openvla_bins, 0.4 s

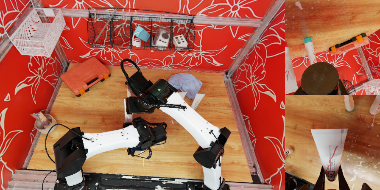R -35 64 735, -36 31 88, 93 2 37, 66. L -68 138 799, -37 -25 89, -92 -2 -39, 34. Camera 883, 3 -56 -83

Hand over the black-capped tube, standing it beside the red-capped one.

106 122 144 141 116 138 181 128 128 128 128 128 128 11
